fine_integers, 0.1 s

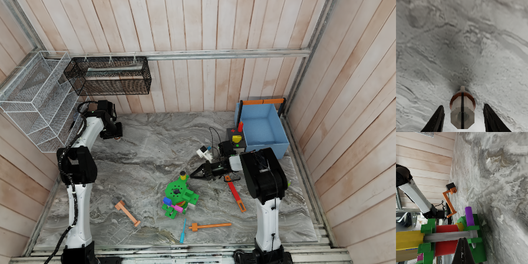R 324 -59 69, -13 96 -26, 22 -22 -95, 0. L 584 335 41, 35 7 -93, 17 -99 -1, 47. Camera -115 -96 903, 63 1 -78, -2 -100 -3
32377,-5938,6855,-18066,-2944,-403,0,58426,33518,4066,-30399,-2511,-5604,4701

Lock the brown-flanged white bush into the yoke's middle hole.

32245,-6054,6703,-18149,-2732,-304,0,58414,33522,4118,-30435,-2473,-5655,4794
